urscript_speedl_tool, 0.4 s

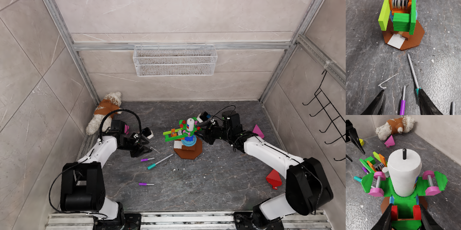R 126 704 486, -74 50 45, 51 -1 86, 34. L -126 768 433, 72 65 24, 34 -2 -94, 46. Camera 897, 0 77 64, 100 0 0

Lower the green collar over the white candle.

speedl(in_tool([0.000, -0.017, 0.001, -0.33, -0.01, 0.19]), a=5) # right
rq_move(192) # right
speedl(in_tool([-0.143, -0.002, -0.027, -0.09, 0.12, 0.07]), a=5) # left
rq_move(148) # left
